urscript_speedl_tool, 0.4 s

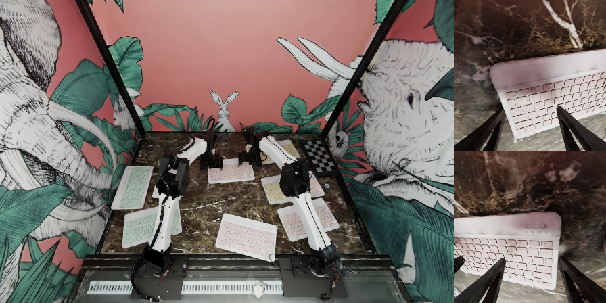R 116 847 607, -22 97 4, 97 22 1, 80. L -60 847 584, 21 98 5, 98 -21 2, 78. Camera 869, 1 77 64, 100 -1 0

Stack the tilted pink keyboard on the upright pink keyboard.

speedl(in_tool([-0.002, 0.004, 0.000, -0.01, -0.02, -0.01]), a=5) # right
rq_move(31) # right
speedl(in_tool([0.001, 0.000, 0.000, 0.00, 0.00, -0.01]), a=5) # left
rq_move(37) # left
